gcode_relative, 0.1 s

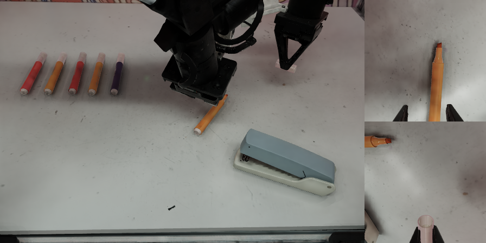R 330 -205 87, -15 8 -99, 80 -58 -17, 14. L 271 -51 53, 35 -20 -91, -48 -88 1, 37. Camera -142 9 411, 70 -4 -71, -2 -100 3

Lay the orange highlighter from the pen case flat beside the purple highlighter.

T1 G91 G1 X0.0 Y0.0 Z0.0 A-0.1 B-0.2 C-0.2 S0.0
T2 G91 G1 X-1.7 Y-2.7 Z-0.8 A0.0 B0.0 C-0.7 S37.4
